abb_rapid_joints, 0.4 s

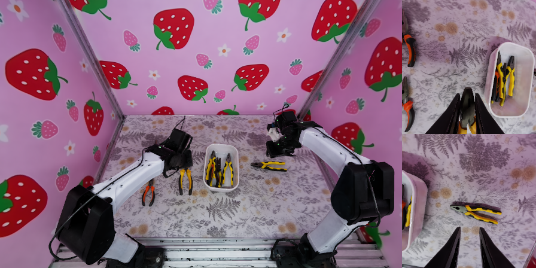R joints 6 102 82 -56 -1 -4, 386 -265 123, 25 6 -97, 16 -99 -2, 36. L joints -28 89 65 -37 -3 -33, 341 136 136, 43 -17 -89, 5 -98 21, 24. Camera -49 63 797, 64 0 -77, -1 -100 -1
T_ROB_R: MoveAbsJ [5.9,102.2,81.6,-56.1,-1.5,-3.9], vmax, fine, tool0;
T_ROB_R: g_MoveTo 35.8;
T_ROB_L: MoveAbsJ [-28.0,88.9,64.7,-36.6,-3.5,-32.7], vmax, fine, tool0;
T_ROB_L: g_MoveTo 24.5;

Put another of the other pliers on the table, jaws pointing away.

T_ROB_R: MoveAbsJ [24.0,114.6,98.3,-62.6,6.3,24.8], vmax, fine, tool0;
T_ROB_R: g_MoveTo 35.4;
T_ROB_L: MoveAbsJ [-7.4,84.8,44.9,-21.1,18.0,-16.4], vmax, fine, tool0;
T_ROB_L: g_MoveTo 0.0;
